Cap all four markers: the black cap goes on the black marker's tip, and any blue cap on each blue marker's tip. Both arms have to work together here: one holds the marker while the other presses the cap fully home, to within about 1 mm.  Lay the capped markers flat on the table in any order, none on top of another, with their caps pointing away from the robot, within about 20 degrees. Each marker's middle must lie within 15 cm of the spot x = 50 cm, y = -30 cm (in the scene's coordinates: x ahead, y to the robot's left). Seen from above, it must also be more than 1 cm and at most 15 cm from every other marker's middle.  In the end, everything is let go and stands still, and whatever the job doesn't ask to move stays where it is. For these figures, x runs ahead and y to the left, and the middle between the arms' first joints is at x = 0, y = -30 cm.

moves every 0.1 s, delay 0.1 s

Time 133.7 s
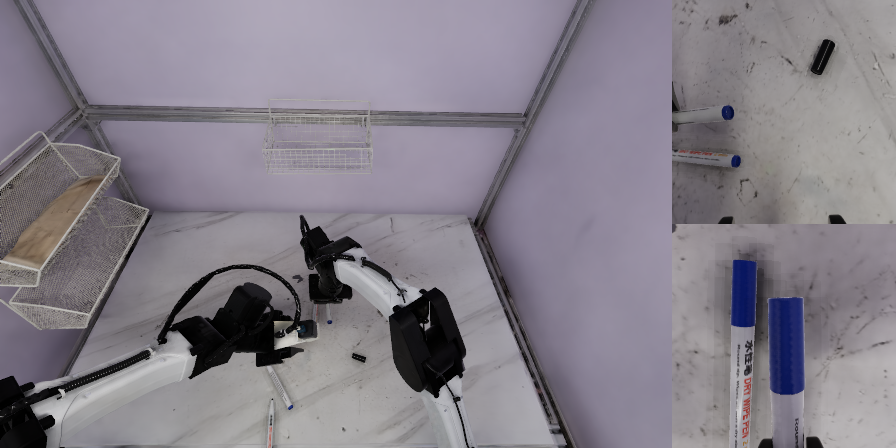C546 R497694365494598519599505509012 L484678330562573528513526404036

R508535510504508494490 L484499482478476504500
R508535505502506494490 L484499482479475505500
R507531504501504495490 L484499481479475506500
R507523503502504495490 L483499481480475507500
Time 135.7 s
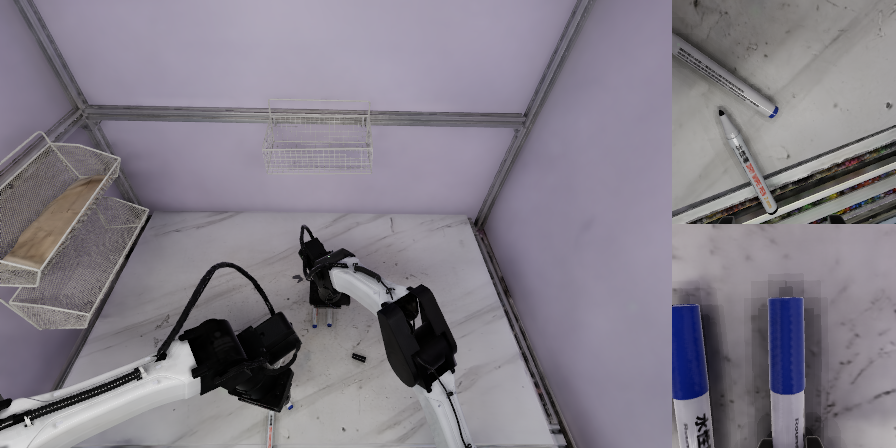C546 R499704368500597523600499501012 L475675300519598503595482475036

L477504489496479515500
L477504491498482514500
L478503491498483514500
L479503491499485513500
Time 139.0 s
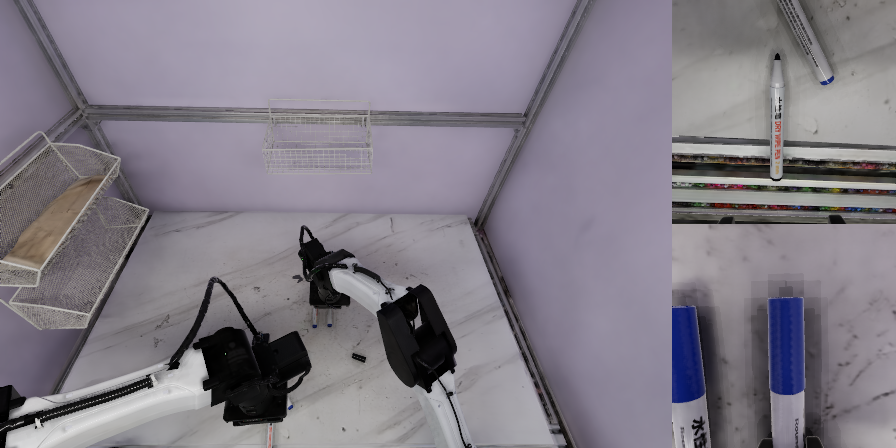C546 R499704368501597524600499501012 L470676293502600501600498508036

R500500500500500501515 L493502500500500503500
R498500502 L493502500500500503500
R497500502 L494502499500500503500
R497500502 L494502499500500503500
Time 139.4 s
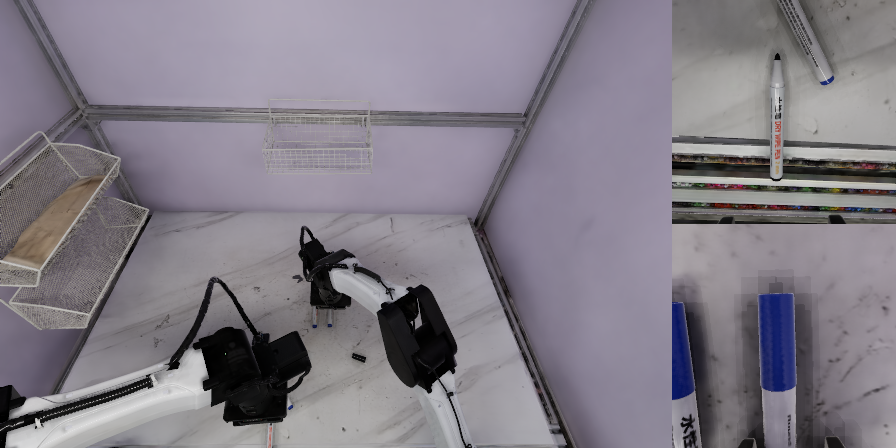C546 R500704368503597524600497500028 L470676293501600501600499508036

R497500502 L494502499500500503500
R497500502 L494502500
R497492502 L494502499
R497484502 L495502499
R498469500500497501500 L496502499
R499454500501496501500 L496502499
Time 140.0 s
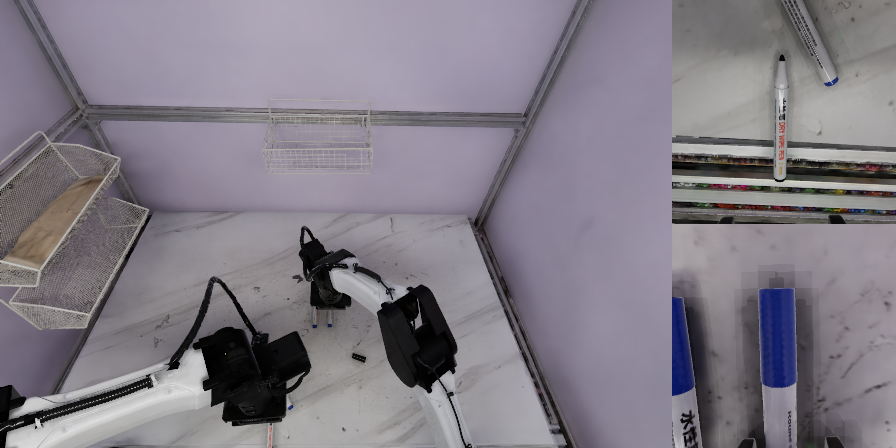C546 R500704367503598521600497500028 L470676293500600501600499508036

R501451498502490500500 L496502499
R504453494503484499500 L496502499
R508460489502478498500 L496502499
R510468486501475498500 L496502499
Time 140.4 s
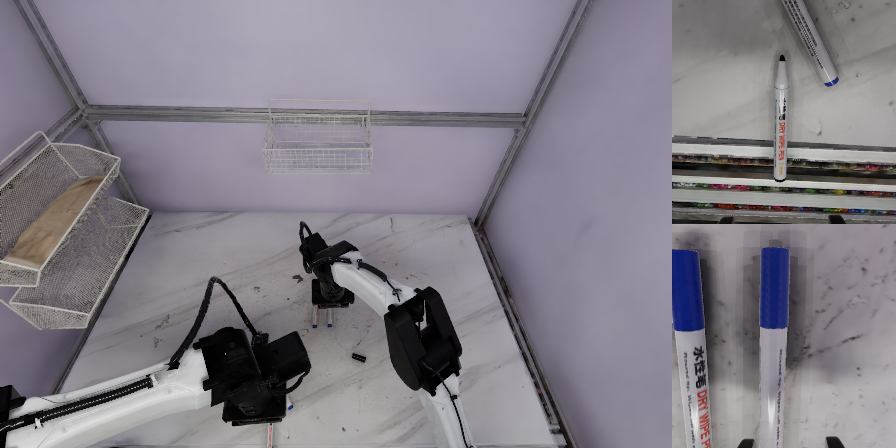C546 R502696363503598517600495509028 L469676293500600501600500508036

R512477482499473497500 L496502499
R512482482499472497500 L497502499
R511483483499471498500 L498502499
R511482484500471499500 L498502500
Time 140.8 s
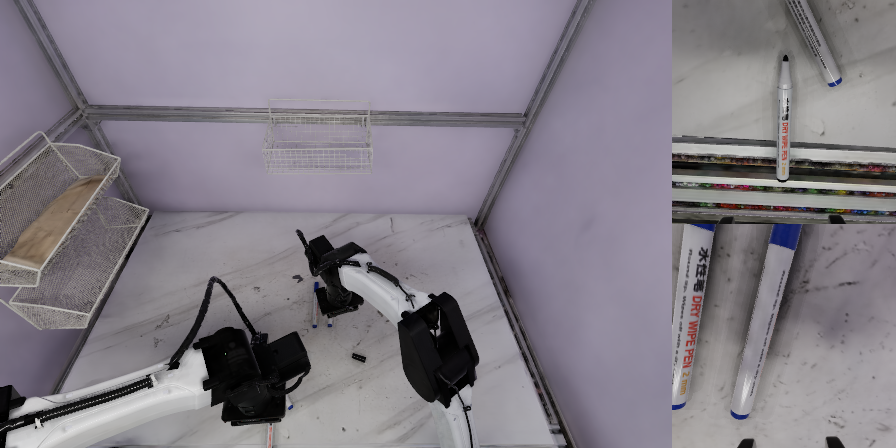C546 R506693355504599512594493532028 L469676293500600501600500508036

R511482485500471499500 L498502500
R512482484500470500500 L498502499
R511484484500470500500 L499502499
R512485484499470500500 L499502499
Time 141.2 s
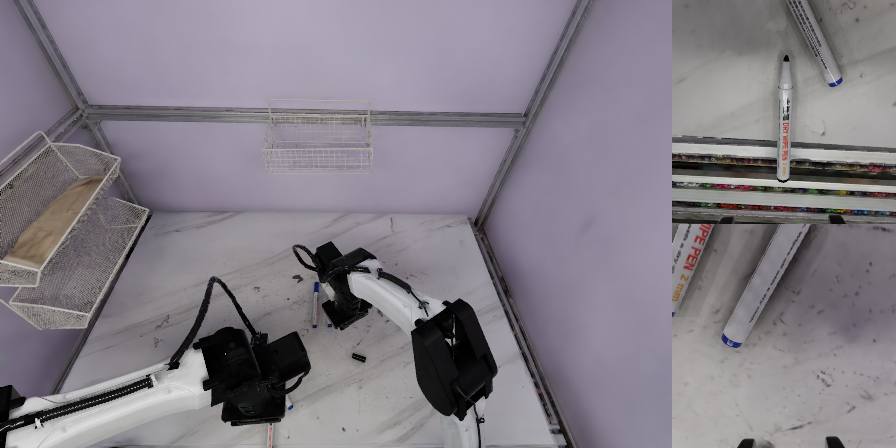C546 R511691347504600508582493556028 L469676293499600501600500508036

R511485484499470501500 L498502499
R511486483499470501500 L498502499
R512487483499471502500 L498502499
R510487485499473502500 L498502499
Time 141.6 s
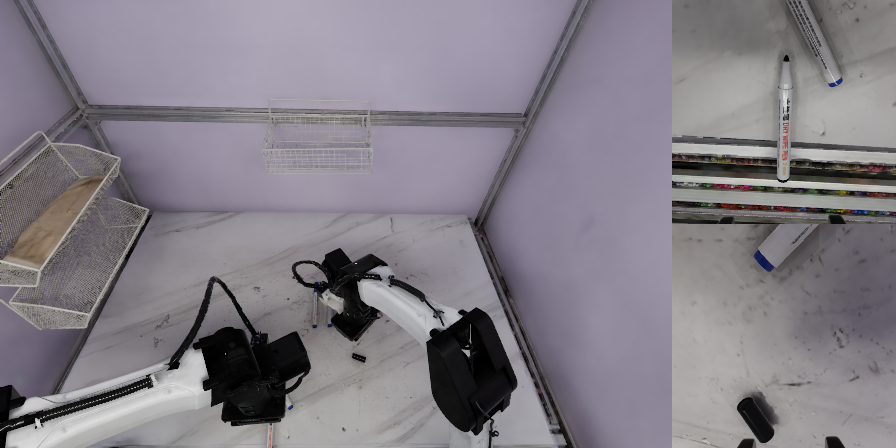C546 R515690340503600503564496576028 L469676293499600501600500508036

R507488490500478502500 L498502499
R505489492500481502500
R504490493501484502500
R504490494501486502500
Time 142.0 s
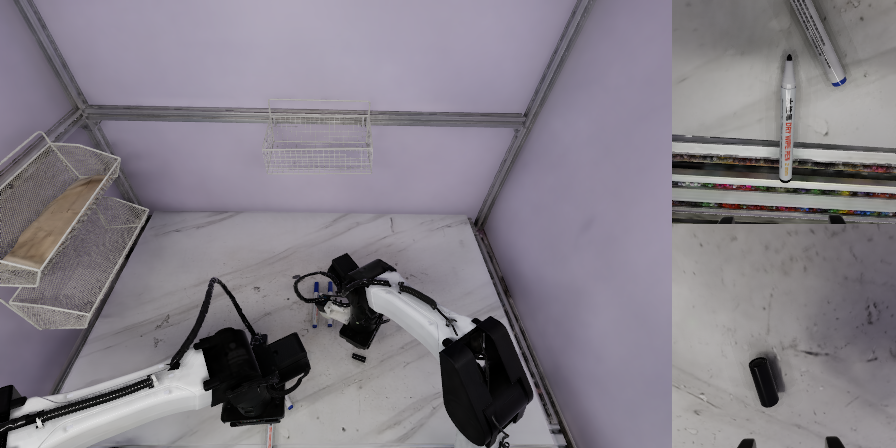C546 R518689335503600500548499588028 L468676293499600501600501508036

R504490496501487503500
R503490497501489503500
R503491497501489502500
R503491496501489502500
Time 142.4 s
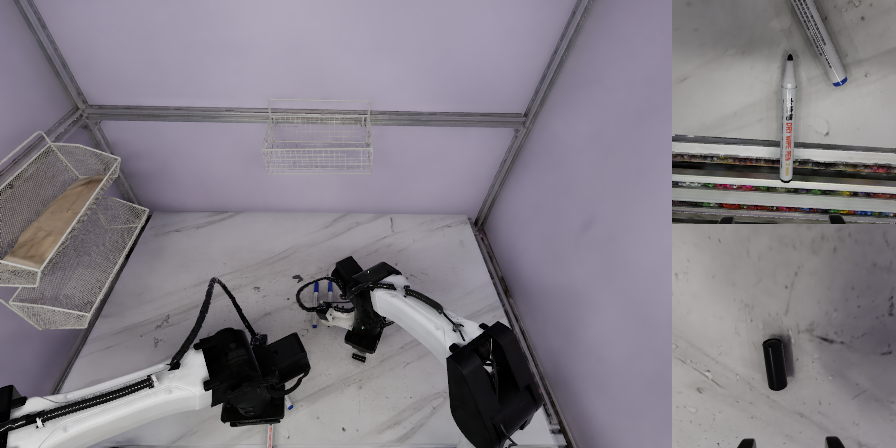C546 R520688332502600498539501592028 L468676293499600501600501508036

R502491498501491502500
R501492500502493502500
R500492502502496502500
R499492503502497502500
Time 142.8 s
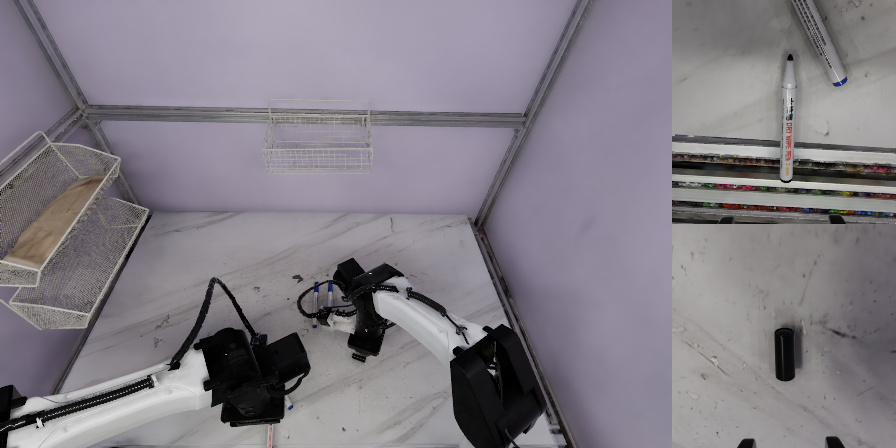C546 R521688331502600497533502595028 L468676293499600501600501508036

R499492504503498502500
R499492504503498503500
R499492504503498503500
R498492504503498503500
R498491505503498502500
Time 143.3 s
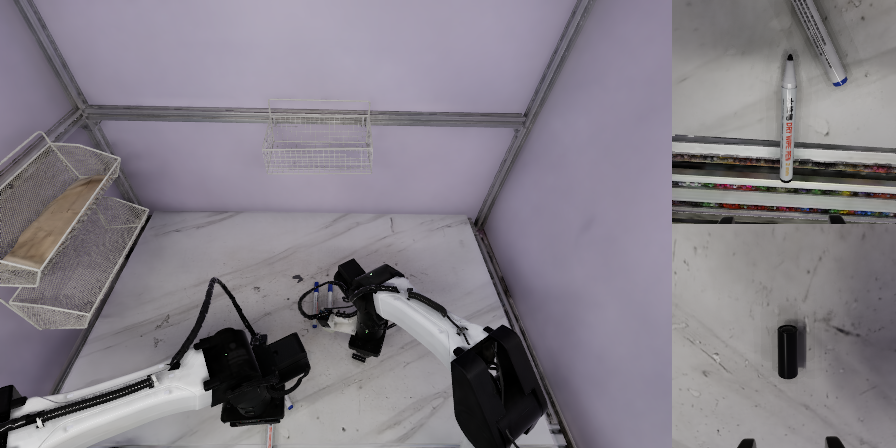C546 R521688330502600497532502595028 L468676293499600501600501508036

R498492505503498502500
R498492505503498502500
R498492505503498502500
R498492505503498502500
R498492505503498502500
R498492505503498502500
R498493505503499502500
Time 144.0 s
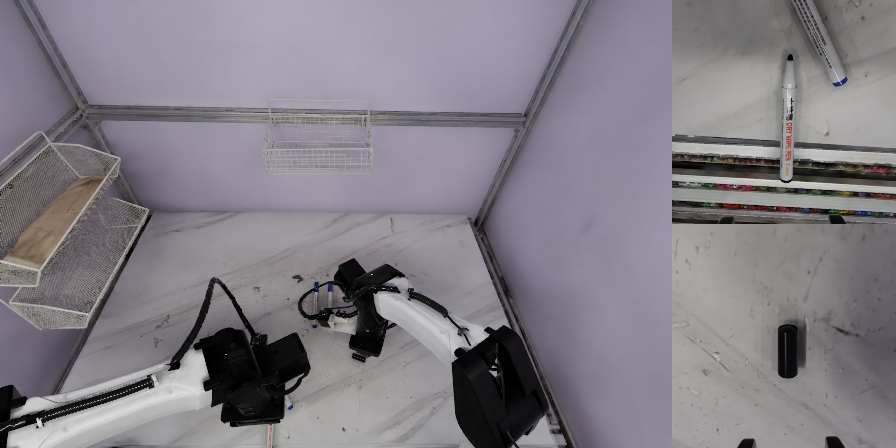C546 R521687330502600497531502595028 L468676293499600501600501508036

R498495504
R498496504
R498497504
R498497504
R498497504
R498497504
R498497504
R498497504
R498497504
R498497503
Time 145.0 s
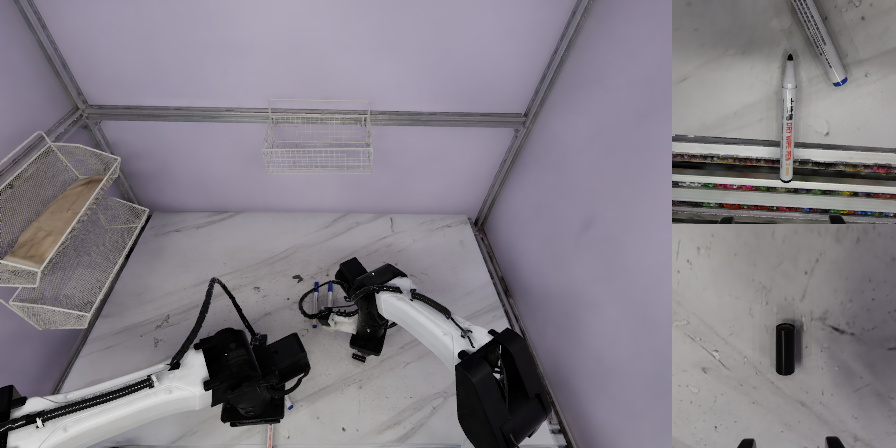C546 R521686331501600499530501595028 L468676293499600501600501508036

R498498502
hold
hold
hold
R496507501500500500512 L500508500503500501506
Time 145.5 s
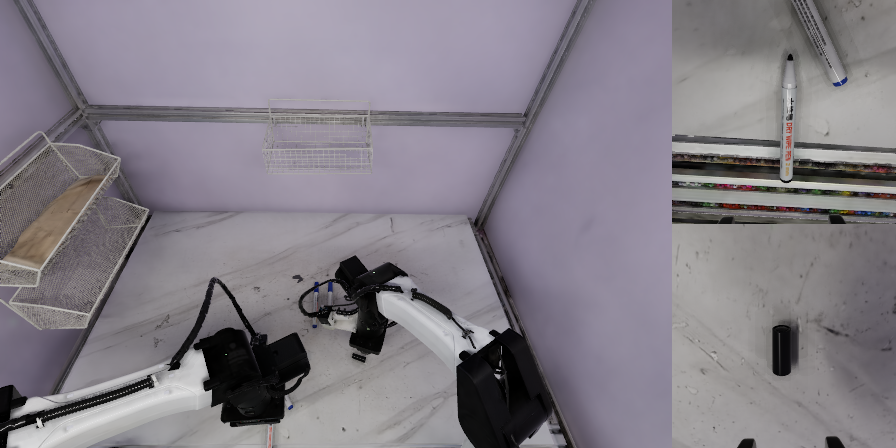C546 R521686331501600499530500595028 L468676293499600501600501508036

R493513502500501500513 L500516500506501501506
R490523502500501500507 L501530500511501501500
R488532501 L504537502515501500500
R487540498497502499500 L507539505518500499500
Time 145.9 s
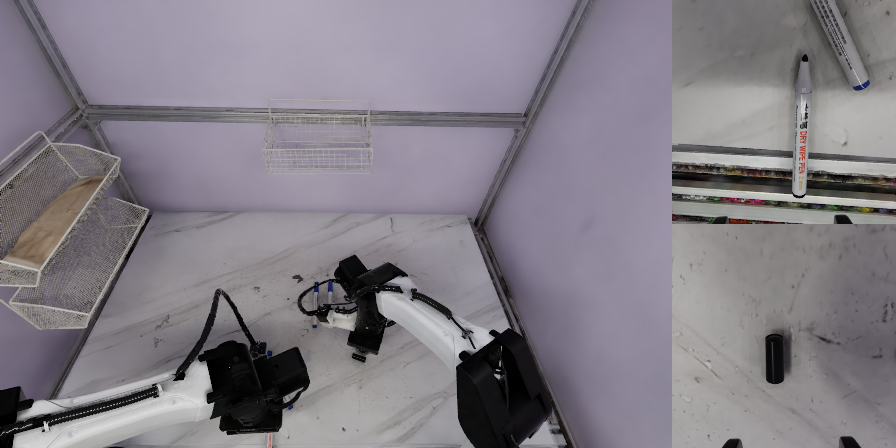C546 R519686333499600502530498595041 L466683291494600505600505506041

R490541497496502498500 L511534508517499497500
R493536497497503498500 L513528511516498495500
R495530497498502499500 L513524511514498494500
R497527496498502499500 L511521510511498495500
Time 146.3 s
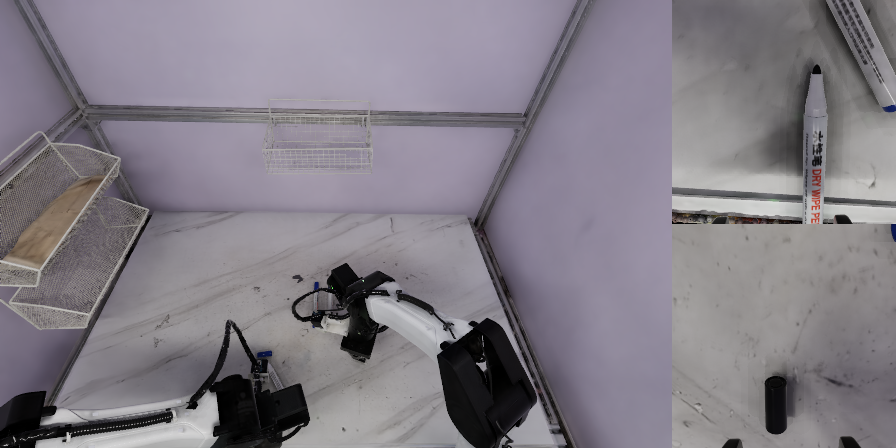C546 R516694333499600502531499595041 L465695290494598518600506505041

R499523495497502498500 L510514508508498496500
R499523494496502498500 L510511508506498497500
R500523493496501497500 L508511506504499498500
R501523492496501497500 L505513504503499499500
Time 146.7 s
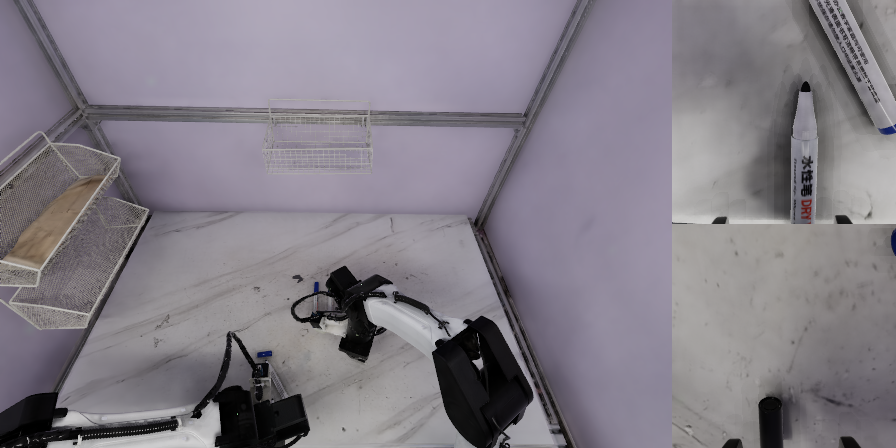C546 R515697334498600503531498595041 L467699292497597524600502506041

R502524491496501497500 L504513503
R502523491496501497500 L504512503
R502523492496501497500 L504511503
R502523492496501497500 L504512503
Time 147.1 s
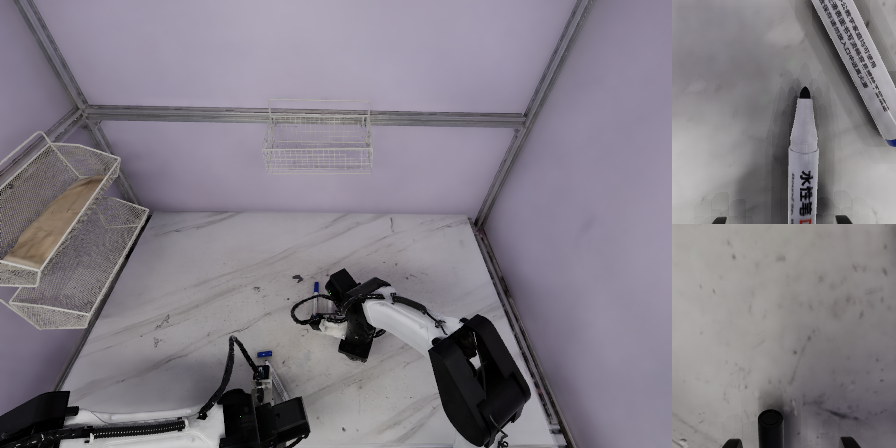C546 R515699334498600503531498595041 L467702292497597525600501507041

R502521492496501497500 L504509503
R503519491496501497500 L503506503
R503517491496501497500 L503504503
R503517491495501497500 L502503502
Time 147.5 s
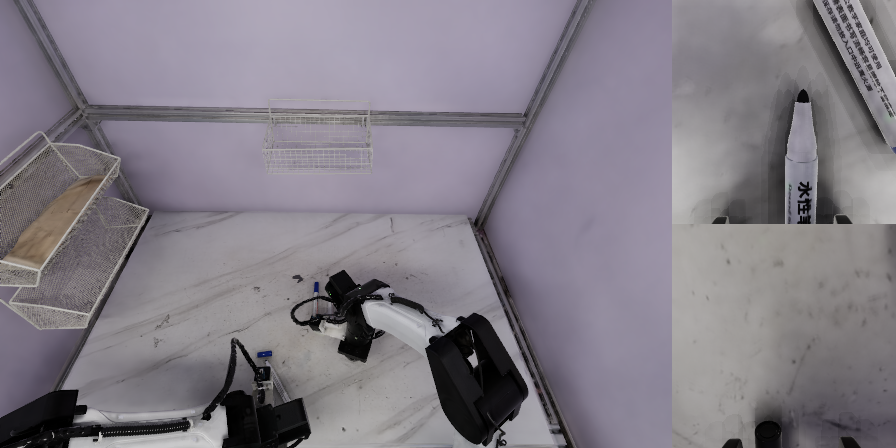C546 R515701334498600503531498595041 L468704292498597525600501507041

R503516491495501497500 L501503502
R503516491495501497500 L501503502
R503515491496501497500 L501503502
R503515491496501497500 L501503502
R503515491496501497500 L501503502
R503515491496501497500 L501503502
R503515491495501497500 L501503502
R503513492496501497500 L501503501
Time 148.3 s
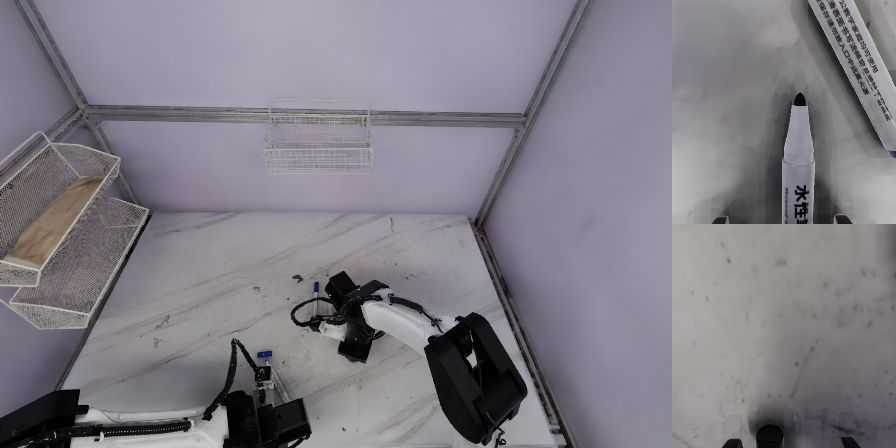C546 R515702334498600502531498595041 L468704292497597526600501507041

R502509495497501498500
R501505496
R501504497
R501504497
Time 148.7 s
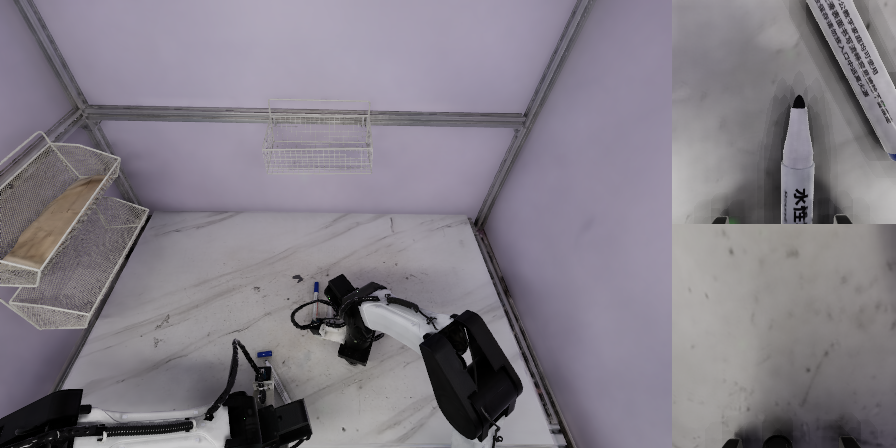C546 R516704333500600500532500595041 L468704292497596526600501507041

R501504497
R501504497
R501504497
R501504497
R501503497
R500502498
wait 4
R500502500500500500460 L500501500500500500460
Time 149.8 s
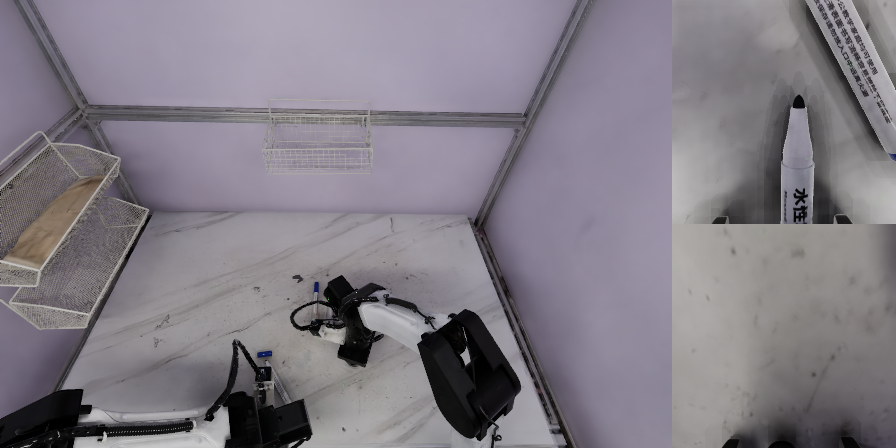C546 R515704332500600500532500595041 L468704292497596527600501507041

R500502500500500500460 L499500500500500500460
R500502500500500500481 L499500499500500501480
R501502499499500500488 L499500499499500500489
R501502499499500500488 L499500499499500500489
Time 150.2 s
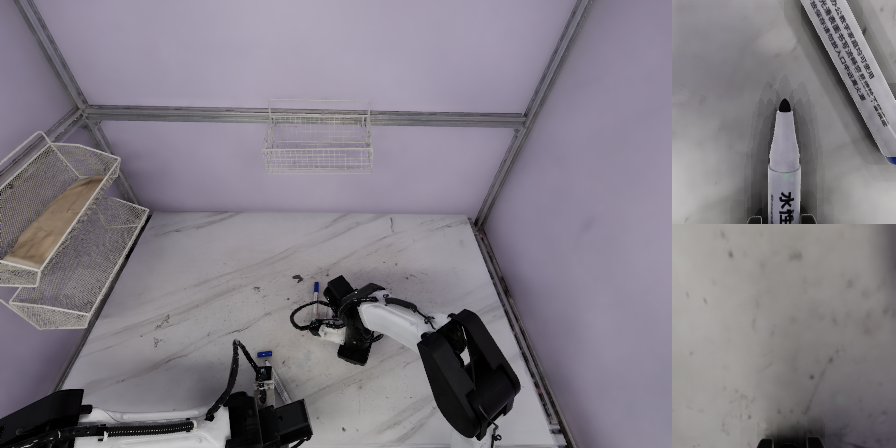C546 R515705333500600500532500595012 L468704293497596527600501507012

R501501499499500500488 L499500499499500500489
R501494499 L499492499
R500486499 L499484499
R499475501501504501490 L499470502497502501490
R497464504503507503490 L500456506496504500490
R495463509506513506490 L503453515491509499490
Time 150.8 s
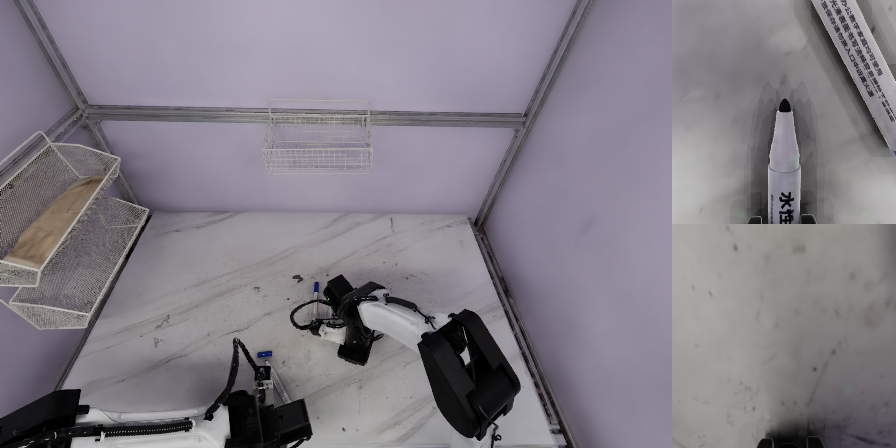C546 R516703332501600499534501594012 L468702293495596527600503507012

R493465511509518508490 L499459521487513500490
R492471513509523510490 L495471525483518500490
R491476515510525511490 L495478524480523499490
R491479517510526512490 L498484524480526496490
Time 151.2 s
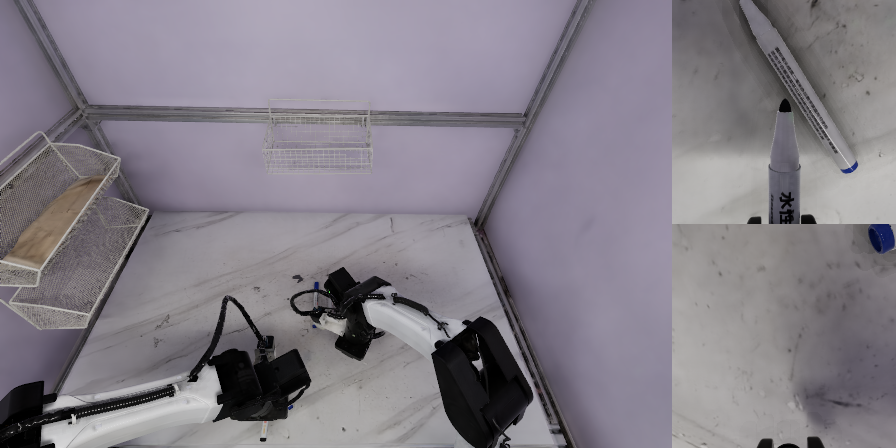C546 R514697334496600504548498588012 L468690303498598518600501501012

R491480518510527513490 L501486525481528492490
R490480519510527514490 L504486526483528487490
R489479519511527515490 L505486527485528484490
R489479521511527516490 L507485528488528481490
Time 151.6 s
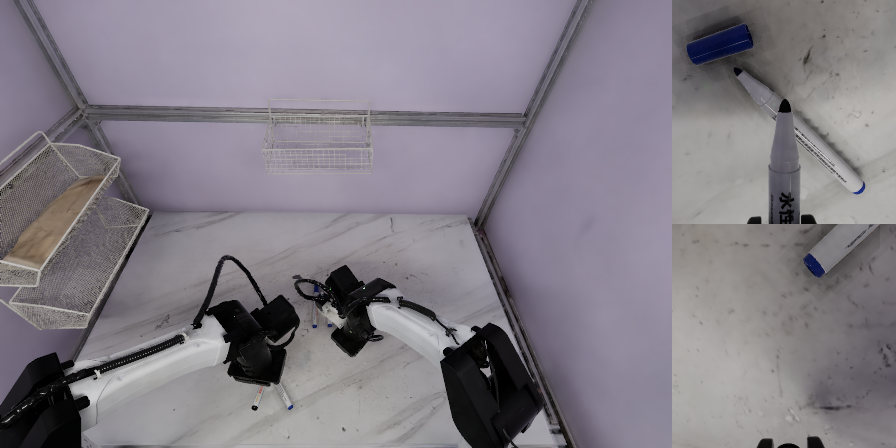C546 R511694337490599512568498573012 L465688315505600501598496483012

R489478522511527517490 L508484528490528479490
R488478524511526518490 L509484528493527477490
R488478525511526519490 L510483528496525475490
R488478525510526520490 L510483528499524474490
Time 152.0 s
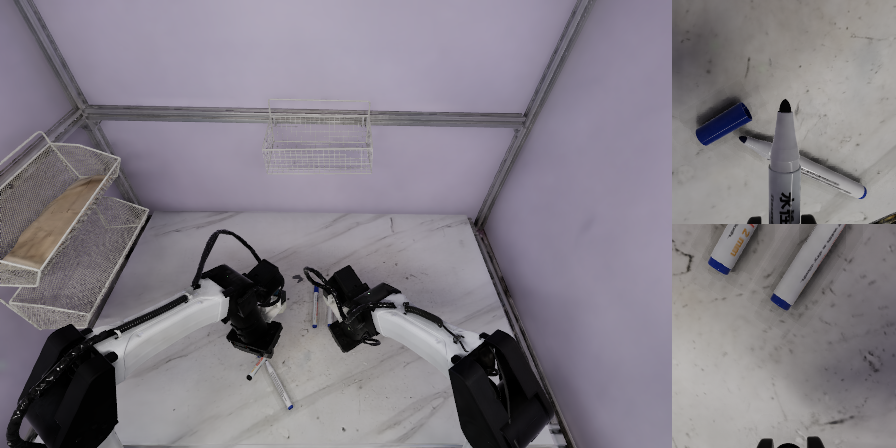C546 R509693340483596521584503555012 L465687327519598490591479465012

R487477527510526521490 L511481529501523473490
R487476528510526522490 L512481529504521472490
R486476528511526522490 L512480528506519472490
R486475528511525523490 L511481521506516476490
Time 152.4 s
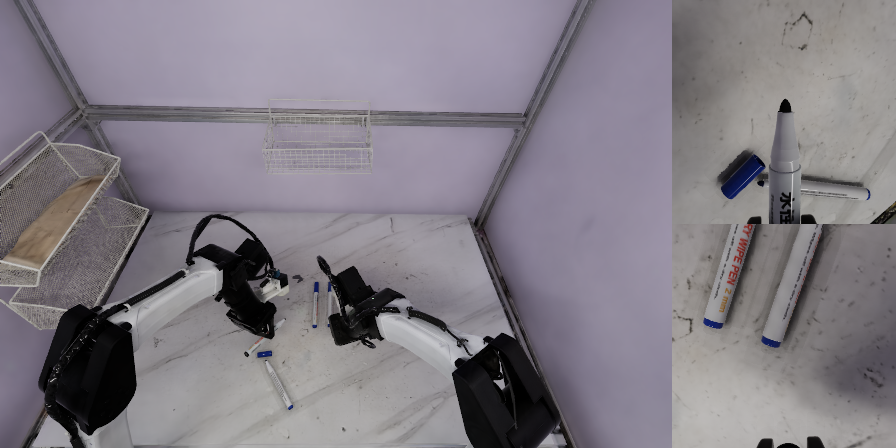C546 R507693343476593529593514533012 L464686337535592485578462450012

R486473529511525523490 L513481517507513479490
R485472530510524524490 L513482510505510484490
R485471531510524525490 L512483506504507487490
R486470531510523526490 L511484505503505490490
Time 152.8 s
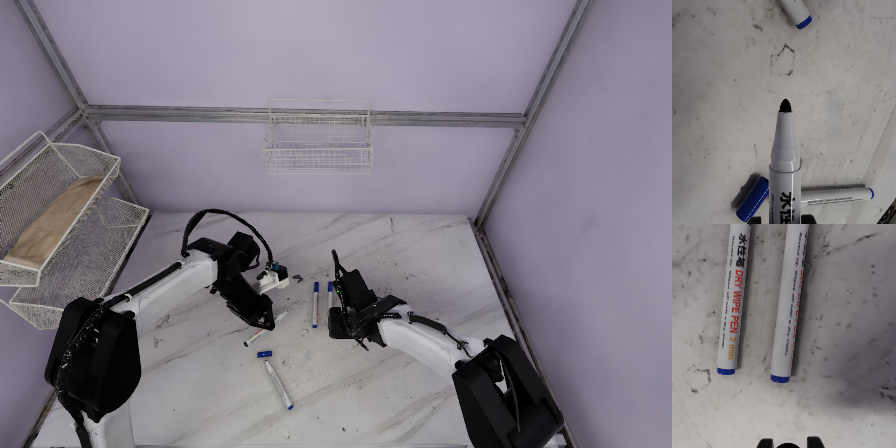C546 R504692347469588537595528511012 L465685341545588484567455441012

R486470531510523527490 L509485504502503491490
R486469531510522527490 L509486504502502492490
R486467531510522528490 L508486504502502492490
R486467532510521528490 L508486504502502492490
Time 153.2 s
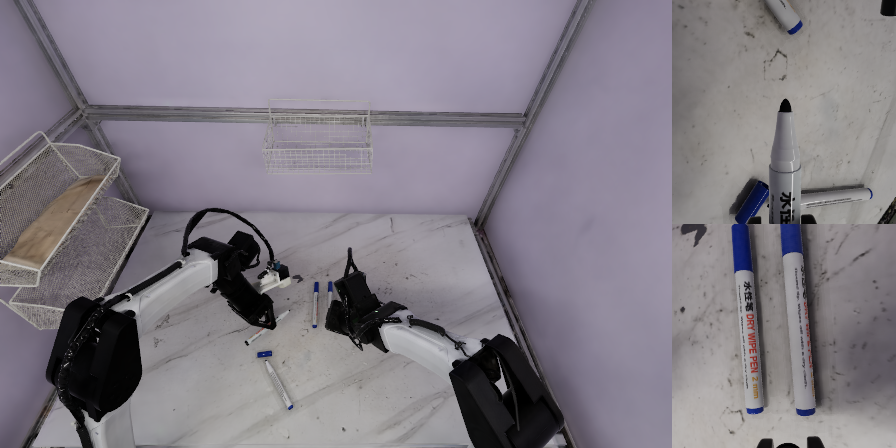C546 R501692351463581546589546492012 L465685341546587484566454440012

R486467532509521529490 L508486504502502492490
R486468532508520529490 L508486504502501493490
R487470531508519529490 L508486504502501493490
R487473531507518529490 L507488503501501494490
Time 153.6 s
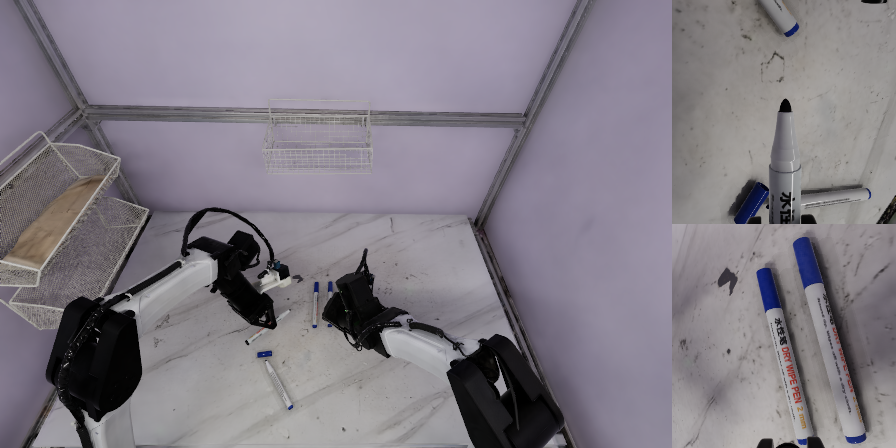C546 R497689356456571555573564476012 L466684341547587484565454439012

R488475530506518529490 L506489503501501494490
R488473530506517530490 L506489503501501494490
R488470530506517531490 L505490502501501495490
R487470527507514528490 L505490502501501495490
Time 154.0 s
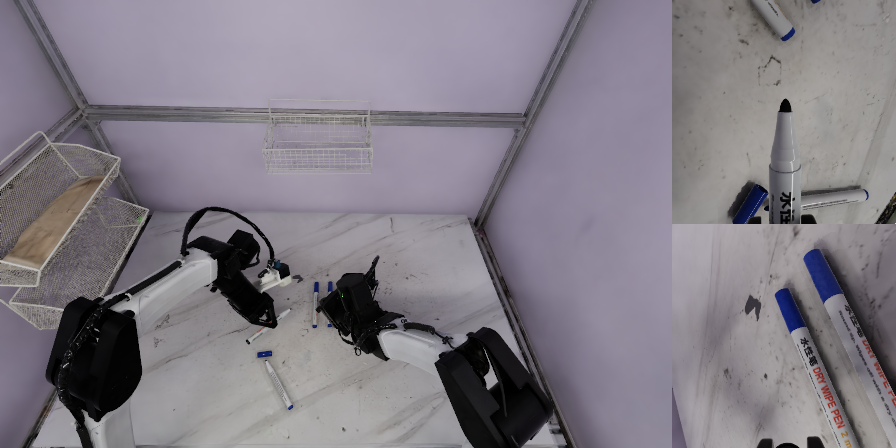C546 R494689361451562561552577463012 L466684342548586484564453439012

R486470523507511526490 L505490502501501495490
R484471515508506520490 L505490502501501495490
R483472509508503515490 L505490502501501495490
R484473506508501511490 L505490502501501495490
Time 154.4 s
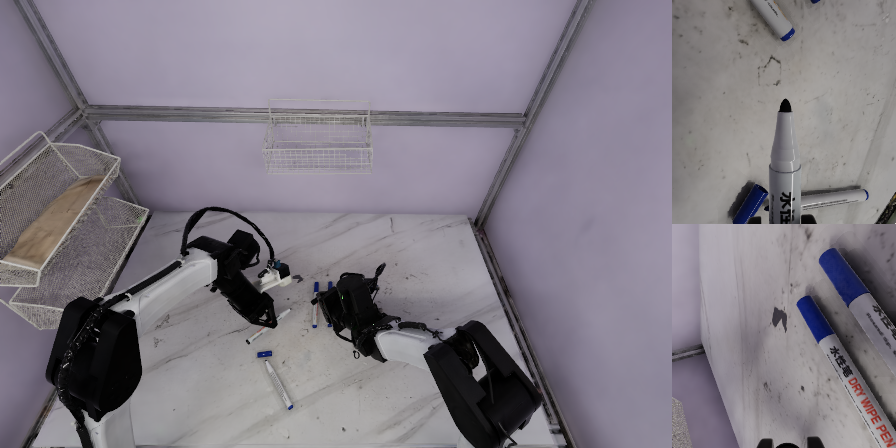C546 R491687364447554565533584457012 L466683342548586484564453439012

R484475504508499508490 L504492502501500496490
R488478504508499506490 L503494501
R489478504509499505490 L501496500
R488478504509499505490 L501497500
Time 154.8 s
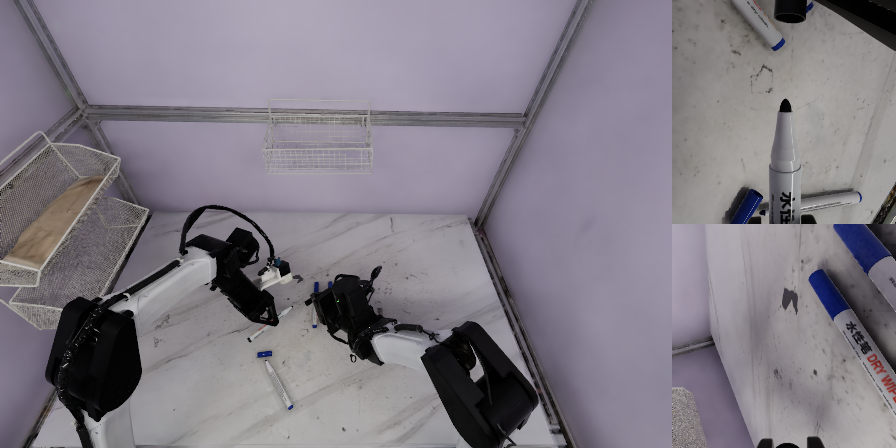C546 R488686362444552565530585458012 L467682342550585484562452438012

R490479505509499505490 L501497500
R491480505508499505490 L500497500
R491480505508499504490 L500497500
R492481506508499504490 L500497500
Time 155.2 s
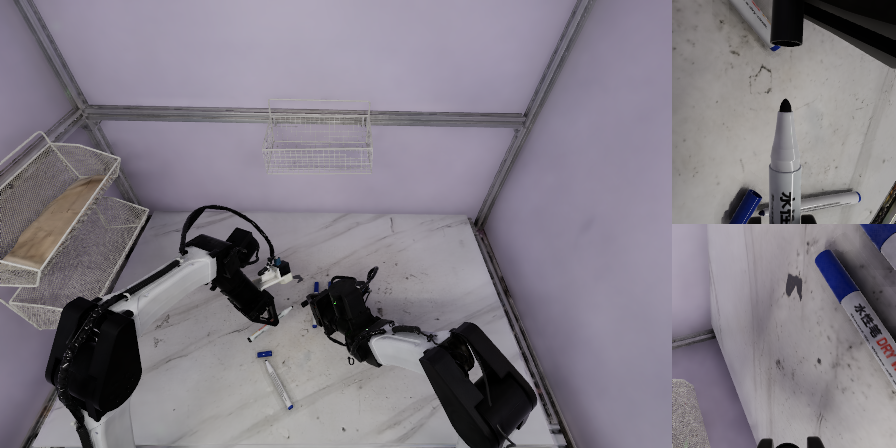C546 R485686361442551564530586459012 L467682342551585484562451438012

R493481507508500504490 L500497500
R496481509508501504490 L500497500
R496480509508501504490 L500497500
R496479509508501504490 L500497500
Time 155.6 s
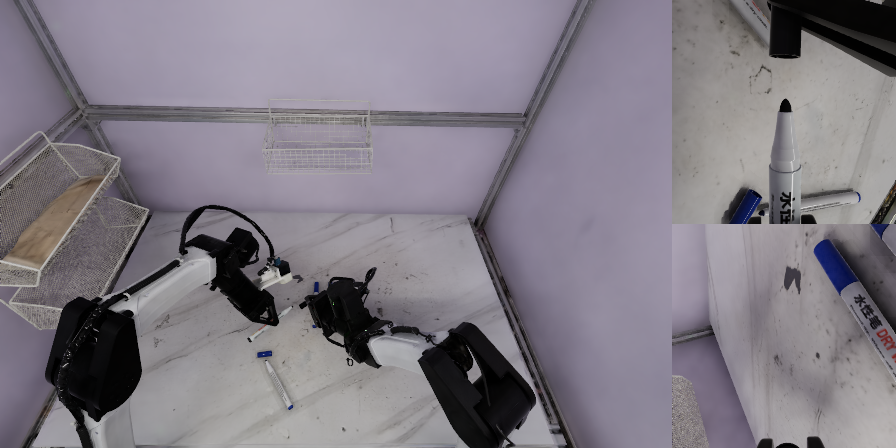C546 R484686360442551563530586459012 L467682342551585484562451439012

R496479509508501504490 L500497500
R496480509508501504490 L500497500
R497479509508501504490 L500497500
R497479509508501504490 L500497500
R497479510508501504490 L500498500
R497479510508501504490 L500497500
R497480509508501504490 L500498500
R497479509508501504490 L500497500
R497480509508501504490 L500498500
R497480509508501504490 L500498500
R497479509508501504490 L500498500
R497480509508501504490 L500497500
R497479509508501504490 L501498500
R497479510508501504490 L500498500
R497480509508501504490 L500497500
R497479509508501504490 L500498500
R497479510508501504490 L500498500
R497479510508501504490 L500498500
R497479510508501504490 L500498500
R497479509508501504490 L500498500
R495480508507500503490 L500498500
R493481506505499501490 L500498500
R492482504504499499490
R491483503502498498490
R493482504503499498490
